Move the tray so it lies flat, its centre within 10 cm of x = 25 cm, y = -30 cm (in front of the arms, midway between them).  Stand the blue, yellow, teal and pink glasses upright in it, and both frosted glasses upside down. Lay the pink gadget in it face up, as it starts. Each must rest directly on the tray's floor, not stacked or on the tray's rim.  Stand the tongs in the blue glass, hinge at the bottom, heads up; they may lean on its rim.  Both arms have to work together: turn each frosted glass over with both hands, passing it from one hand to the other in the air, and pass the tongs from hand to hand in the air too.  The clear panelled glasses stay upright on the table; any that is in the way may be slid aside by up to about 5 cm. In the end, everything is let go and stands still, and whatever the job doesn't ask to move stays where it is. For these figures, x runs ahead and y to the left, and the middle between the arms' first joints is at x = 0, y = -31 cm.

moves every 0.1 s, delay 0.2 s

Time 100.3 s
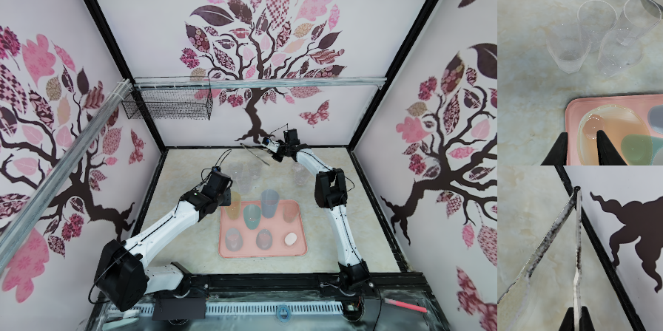C550 R522700444442561554538461584006 L468680363505576564600494499026

R501486500499501500490 L502493505506499502500
R501474499 L503486510511498503500
R500454495496504502495 L510474513519498506500
R500440491493508504495 L516465514526499509500
R497440472482517508495 L523457511531501511505
R494445453473524512495 L524453511534501513505
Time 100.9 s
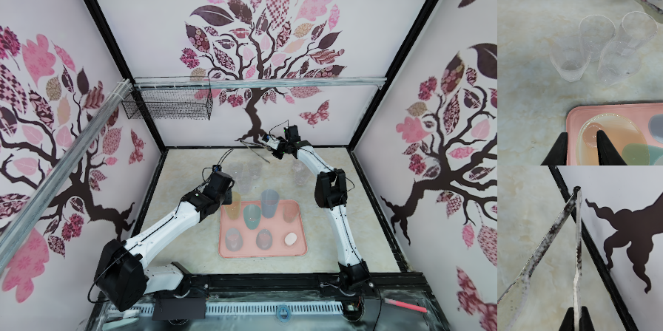C550 R522690445442560555541463583006 L471676366502568573600498499026

R490453434466528514495 L526450509535500514506
R488448427466529516495 L527449509536500513500
R491444428469531517495 L527449507536500512500
R496447431469532516495 L526453506535499512500
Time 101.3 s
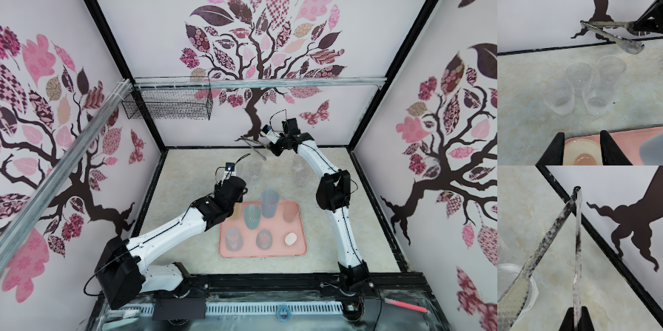C550 R518679430446569549561492579006 L482662369502541591599509494033

R499452426468533515495 L524460503531499511505
R497453421468533515495 L522466501529500510505
R496459425470530515495 L517477499523500509500
R495460434474528516495 L514485498518501508500
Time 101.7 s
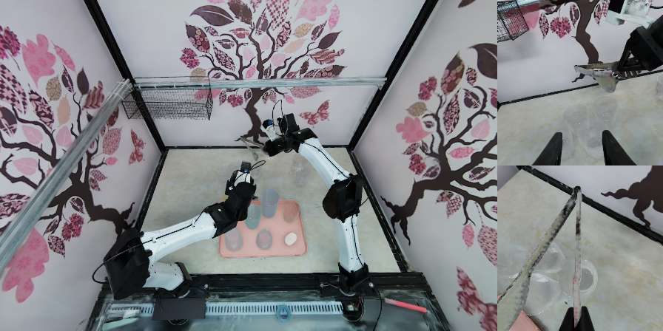C550 R513664410448573543579523556006 L492651371502512599597522495038

R498467453479524514495 L510489497512501506500
R502475466482520511495 L507492496508501504500
R506486477487514506495 L505492496505501501500
R508491483491509503495 L504492496503501499500
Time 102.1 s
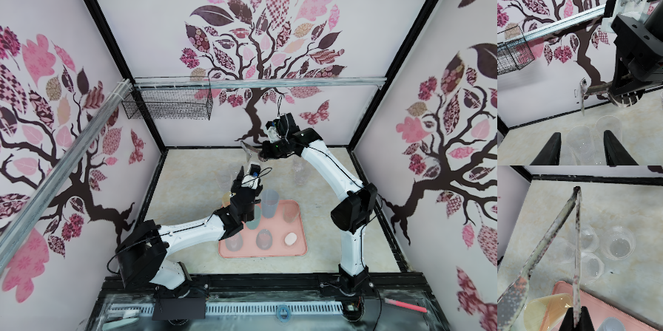C550 R509654394445574539583546531006 L495647372502498600596529498038

R507488486496505502495 L504496497
R506487488 L504497497
R506486489 L504496497
R506486489 L504496496
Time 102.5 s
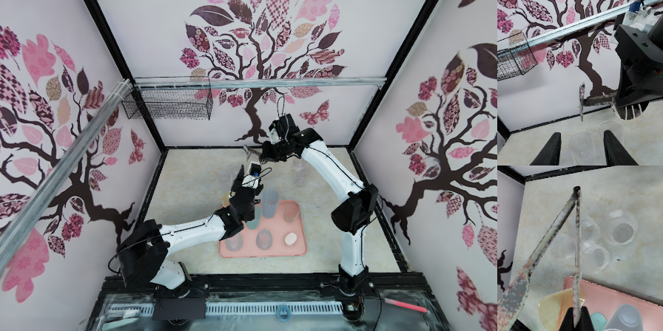C550 R510655392446576536584550520006 L495646372502497600596529499038

R506486489 L504497496
R506486489 L503497497
R505487491 L502497498
R503491495
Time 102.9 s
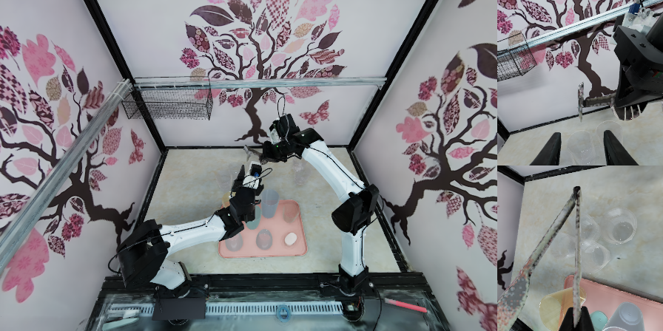C550 R510654391446576536584550519006 L496646371503496600596529499038

R500499498
R499505500
R499505501
R499504502
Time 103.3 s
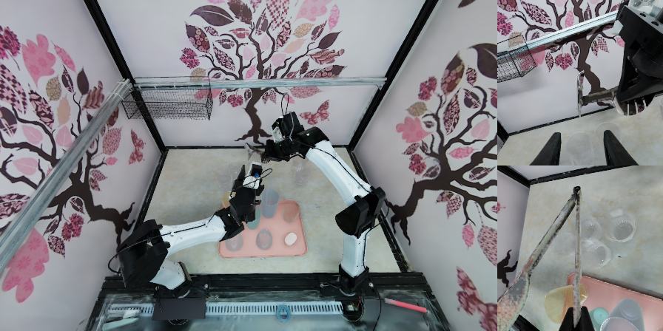C550 R511650389445575538584551520006 L496646371503496600596528498038

R499504502
R499504502
R499504502
R499504502
R500504502
R500503502
R500503502
R500503502
R499503502
R499502502
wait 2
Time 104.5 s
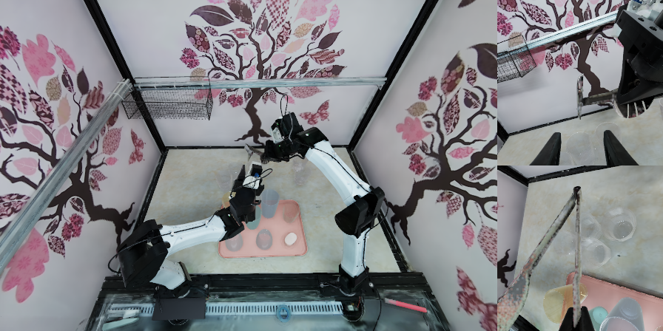C550 R511652389446576537584550520006 L496645371503496600596528498038

R500497500
R500497500
R500497500
R500497500 L500498507500502503500
R500497500 L500496513500504506500
R500497500 L501491525501504505500
R500497500 L501489535501503504500
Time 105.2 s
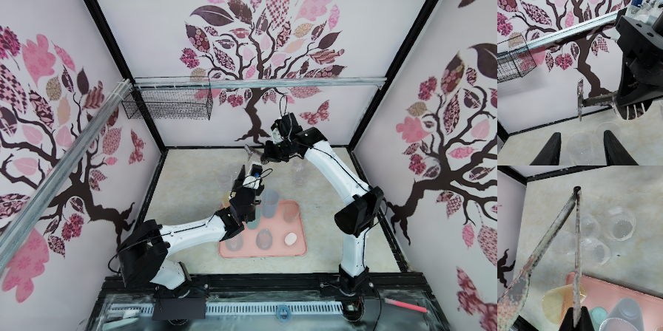C550 R511652389446576537584550520006 L497645372504495600596529498038

R500497500 L503495537500502503500
R500497500 L504504534498502503500
R500497500 L504512523497502504500
R500497500 L502514516497501504500
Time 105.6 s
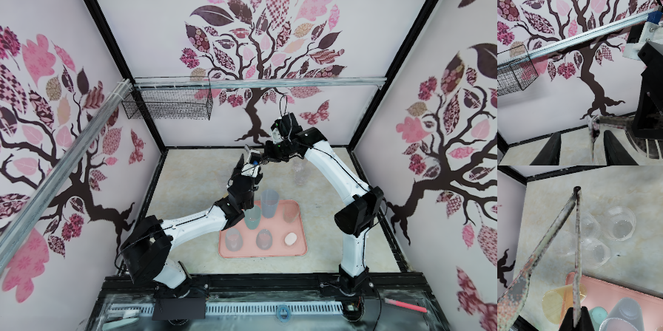C550 R511652389446576537584550520006 L496640382503493600596530499038

R500498500 L502514508497501503495
R500498500 L501513504498500502495
R500498500 L500511503498500502495
R500498500 L500510503498500502495
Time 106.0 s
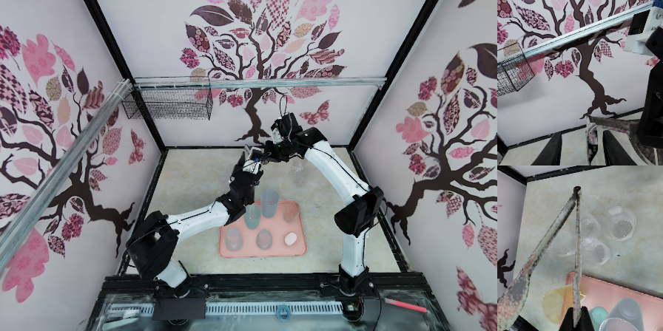C550 R511652389446576537584550520006 L496642384504495600595532498034

R500498500 L501510503498501502495
R500498500 L501510503498501502495
R500498500 L501510503498501502495
R500498500 L501510503498501502495
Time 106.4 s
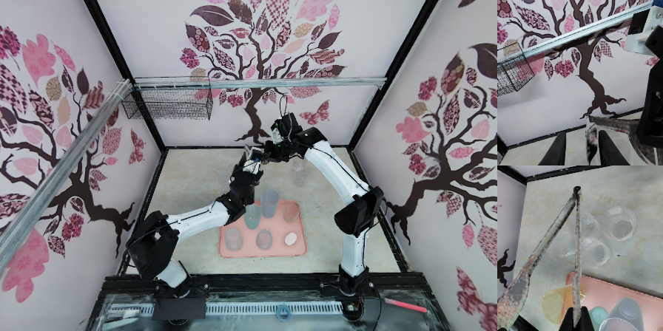C550 R511652389446576537584550520006 L496642384504495600595532498027

R500498500 L501510503498500502495
R500498500 L500510503499500501495
R500498500 L499507502499500501495
R500498500 L498504501500500500495
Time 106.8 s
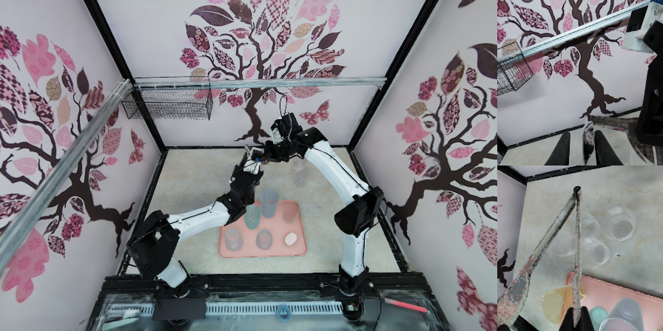C550 R511652389446576537584550520006 L496643385504496600595533498020

L499502499500500500495
L499501499500500500495
L499499499500500499495
L500498499501500499495
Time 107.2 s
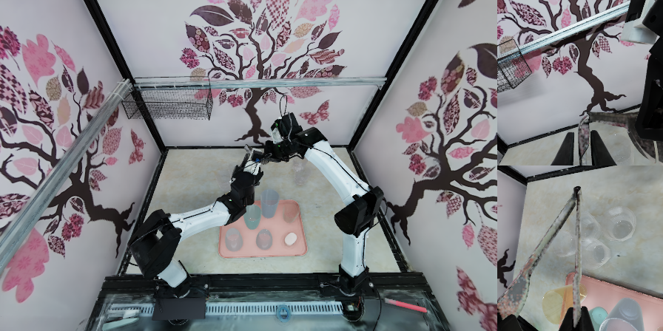C550 R511652389446576537584550520006 L496645385504497600594534497013

L500498499501500499495
L500498499501500499495
L499498500501499499495
R502500499 L498498500500499500495
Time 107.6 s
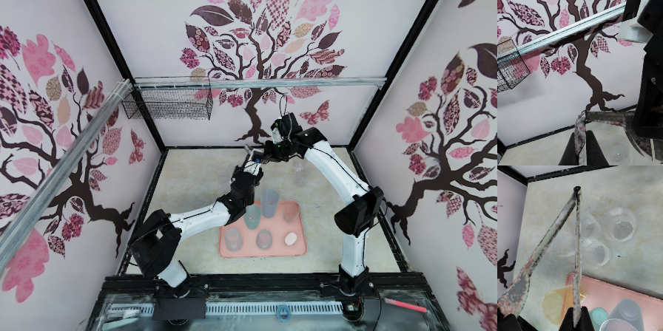C550 R511652390446575537584550521006 L497645385506496600594533496006

R502500499 L498498500500499500495
R502500499 L498498500500499500508
R502500499 L498498500
R502500499 L498498500
L498498500
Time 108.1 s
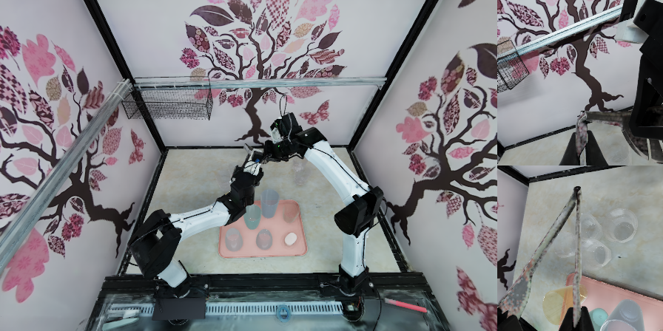C550 R510652390446575537584550521006 L497645385506496600594533496006

L498498500
L498498500
L498499500
L498499500
R501500498500500499520 L498499500500499500490
R501500498500500499520 L498499500
R501500498499500499521 L499498500
R501503499499500499506 L502497499
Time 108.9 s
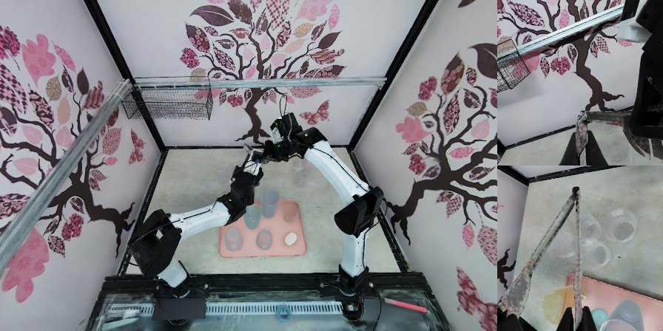C550 R511651389446575538584550521024 L496645385503497600594534498006

R504504497497499498500 L503496499
R508503493496499498500 L503496499
R516486490498498499500 L503500500500502500495
R522471488501497500500 L503504500498502500495
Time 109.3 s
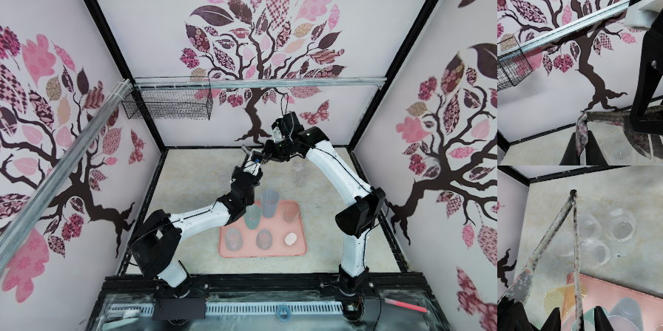C550 R512650388446576537584550520029 L495646385503497600594534498005

R529462490510495501500 L504496497490503500495
R533462490518492501500 L506488493482503500495
R543486483525488498500 L508470484471504497495
R550507482532485496500 L509459473462505494495
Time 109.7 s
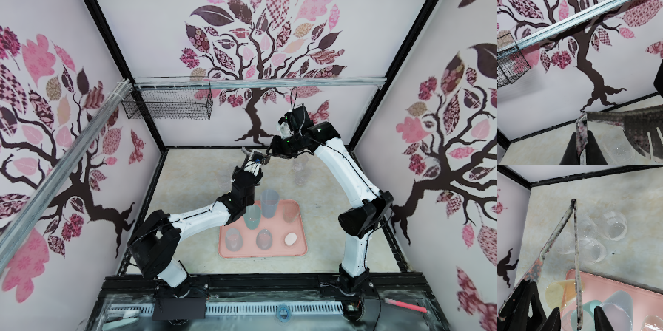C550 R521639385446573542584549523029 L496646385504505600593536494005

R555524479534483495500 L511468465455506493495
R554522480537481495500 L514488457449507494495
R550519481539480495500 L517512456444507494495
R549519478539479495500 L521530456442507493495
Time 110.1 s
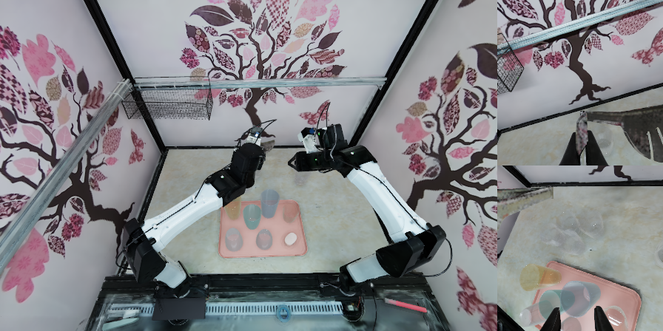C550 R543647372446566553584536541029 L499621381511526596597519484005

R547522478536480495500 L523549453442506493495
R547524478534480495500 L523559450445505493495
R539527482528483495500 L519567456454504495495
R533531484523486496500 L516566465463503497495
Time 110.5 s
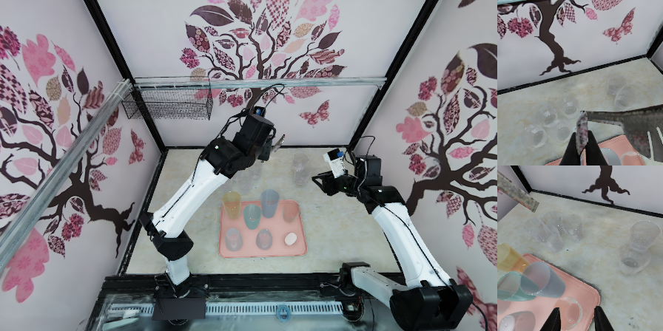C550 R565655363444550566581516556029 L508619373525559577596496472005

R520521490515490497500 L512546480476501498495
R512510495510493498500 L511520493488500497495
R502501499506494499500 L509506499495500497495
R498502500503495501500 L508506500497500499495
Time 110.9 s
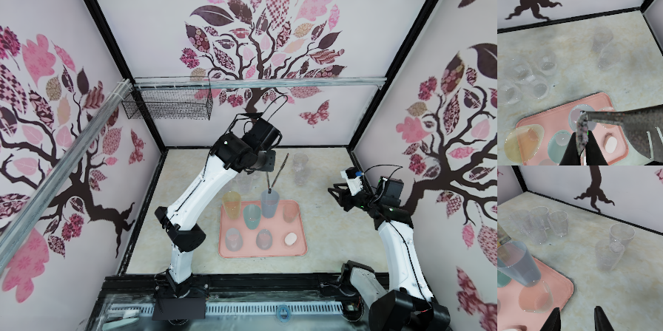C550 R577662359445542572580503559029 L511632366529577557595485473005

R496504500501495502500 L505512500496500501495
R497505501501496502500 L505513500496500502495
R497506501501496502500 L504513501496500502495
R497506501500496502500 L504512501497500502495
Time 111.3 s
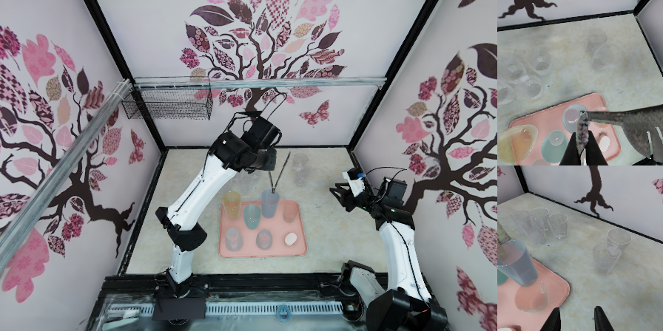C550 R577661359444540572579501561029 L512631366531576557594482472005

R497507501499497502500 L503511501497500502495
R498508500498498502500 L502508500
R499506500 L501506500
R500503500 L501503499
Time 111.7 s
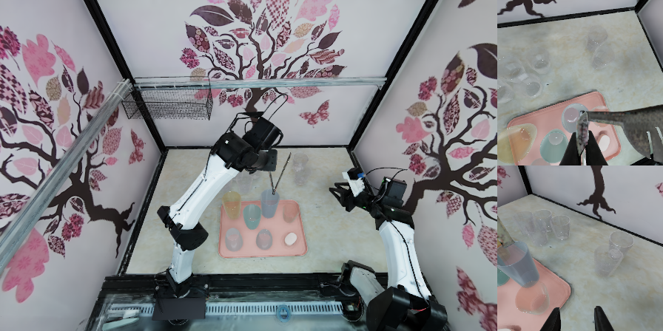C550 R576662359441539571577501563029 L512633366530578555595483473005

L500502499
hold
hold
hold
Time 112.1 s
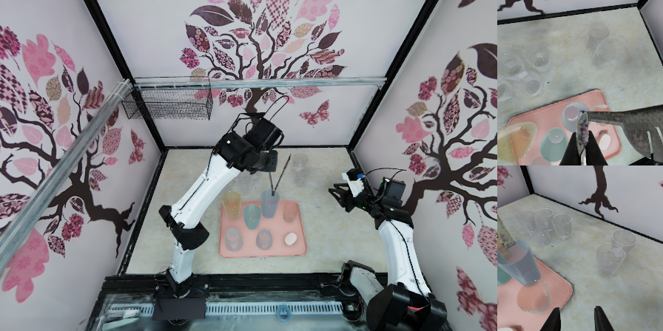C550 R576663359441539570577502564029 L512634366529579554595483473005

hold
L500498500
L500498500
L500497500
L500497500
L500497500
L500497500
L500497500
L499497500
L499497500
L500498500
L504498502503500497495
L507499504505500495495
L507511503506500494495
L505515500507501493495
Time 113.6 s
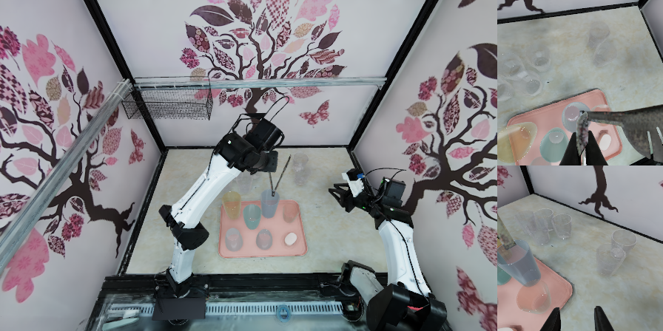C550 R576663359441539570577502564029 L513636367529579554595484473005

L505523499507501493495
L507526502507501492495
L507533504506500493495
L506539503505500495495
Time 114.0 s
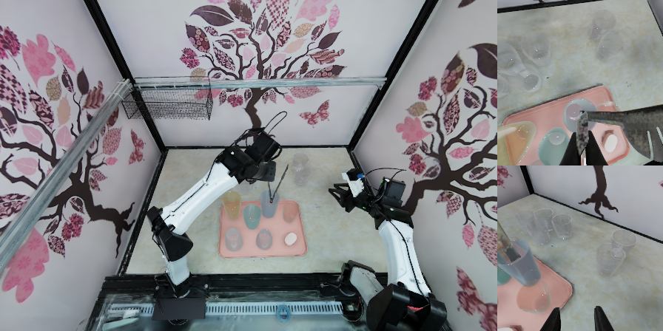C550 R576663359441539570577502564029 L512648365529579554595484473005

L504536502504500496495
L503531501504500496495
L502521501505500496495
L501516500504500496495
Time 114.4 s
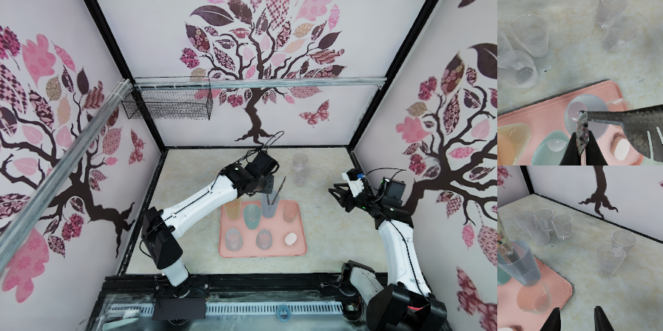C550 R576663359441539570577502564029 L511666364528580553595485473005

L501511499504500496495
L500509499503500497495
L499504499502500498495
L498501499
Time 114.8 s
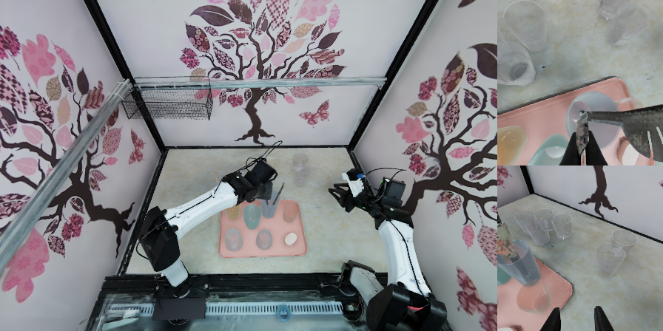C550 R576663359441539570577502564029 L511673364529579554595484473005

L498500499
L497499499
L497499499500499500521
L497499499500499500521
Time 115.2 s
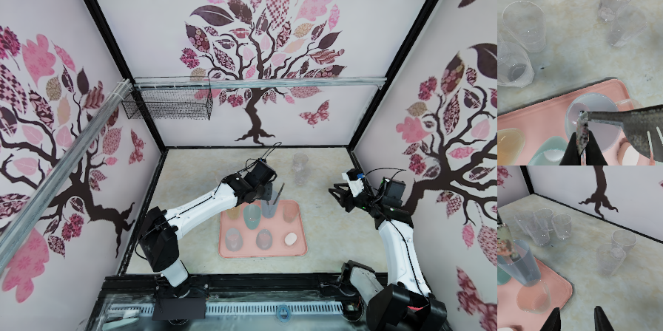C550 R576663359441539570577502564029 L511673364530579554595483472005

L497499498500499500525
L496499498500499501509
L492499492499499502505
L487499486498499504500
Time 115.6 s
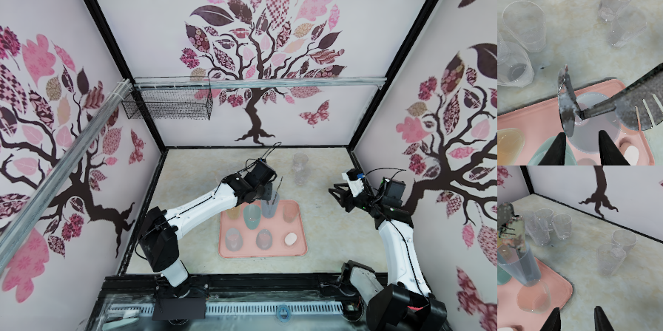C550 R576663359441539570577502564029 L511673364530579554595483473033

L482483479499499504500
L479470474500499504500
L477461471500498503500
L476455470501497502500
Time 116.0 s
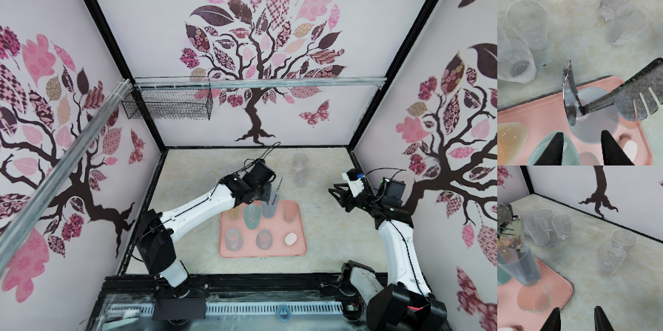C550 R576663359441539570577502564029 L509669360529579554595484473034

L471469464499497504514
L467485458497497507514
L469501460497498507517
L472510465498498506510
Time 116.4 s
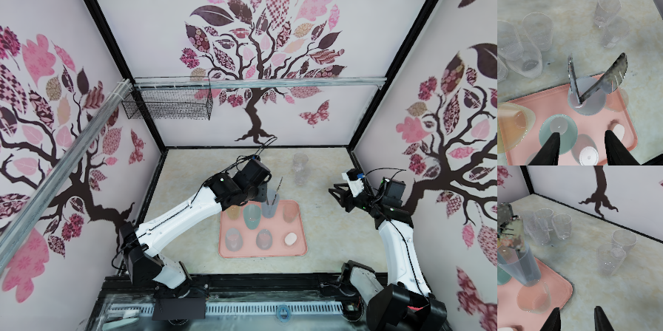C550 R576663359441539570577502564029 L504654350531577556595482473047

L481511476498499504508
L491505486498500502500
L497503495
L497506497
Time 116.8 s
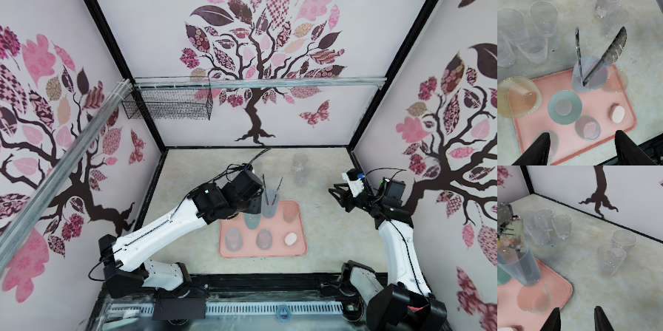C550 R576663359441539570577502564029 L499652341531577556594482472059

L498505497
L497506498499500503500
L497506498499500503500
L497505498499500503500
L497505498
L498505499
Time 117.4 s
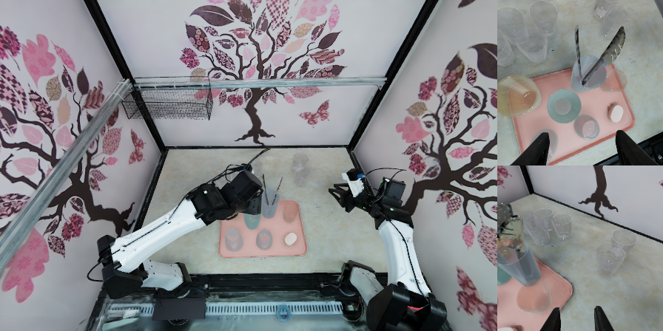C550 R576663359441539570577502564029 L499653341531577555594482473059

L498504500
L499503500
L499503500
L500503500
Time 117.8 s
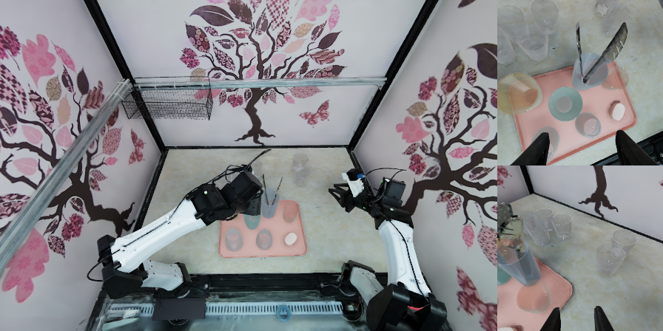C550 R576663359441539570577502564029 L498653340530578555595483473059

L500503501
L500503501
L500502501
hold
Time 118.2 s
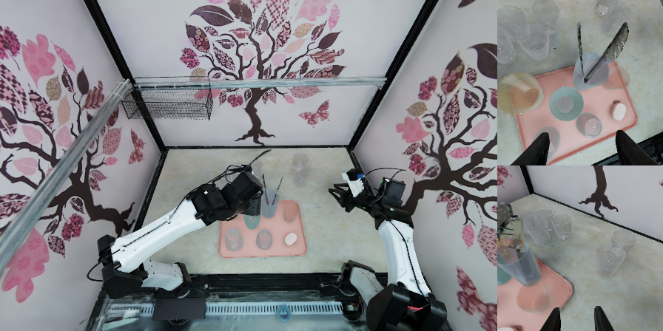C550 R576663359441539570577502564029 L498653340530578555595483473059

hold
hold
hold
hold
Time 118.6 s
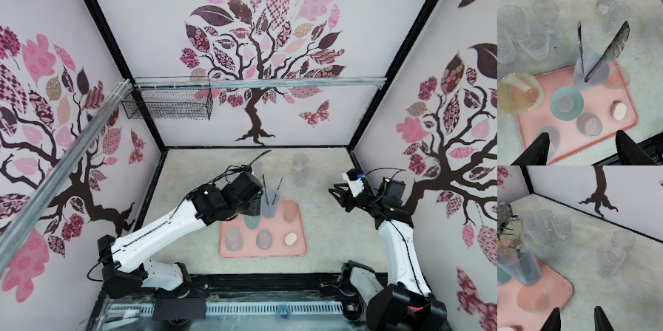C550 R576663359441539570577502564029 L498653340530578555595483473059

hold
hold
hold
hold
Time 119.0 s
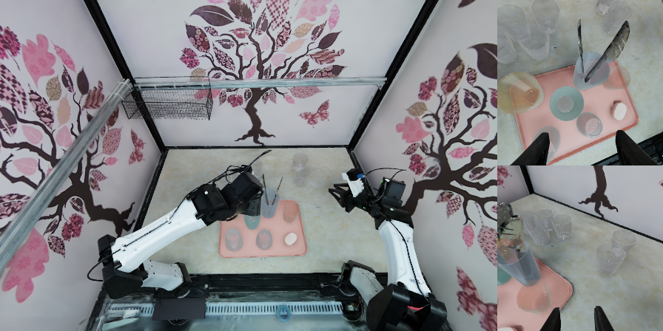C550 R576663359441539570577502564029 L498654340529578555595483473059

hold
hold
hold
hold
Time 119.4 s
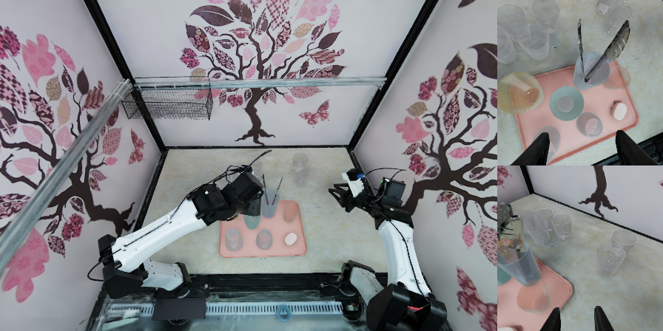C550 R576663359441539570577502564029 L498654340529578555595484473059

done
